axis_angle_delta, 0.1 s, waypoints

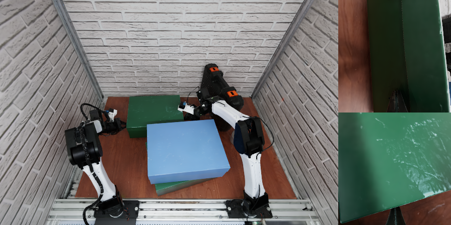R 464 -35 106, 14 62 -77, 98 -18 3, 0. L 435 323 77, 52 -67 -54, -1 -63 78, 0. Camera -121 73 883, 63 -1 -78, 0 -100 1

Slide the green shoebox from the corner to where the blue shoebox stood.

right position: -1.9 1.5 1.1; rotation: 0.69 0.19 0.70 7.0
left position: -1.0 -2.2 2.4; rotation: -0.52 -0.55 -0.65 7.2
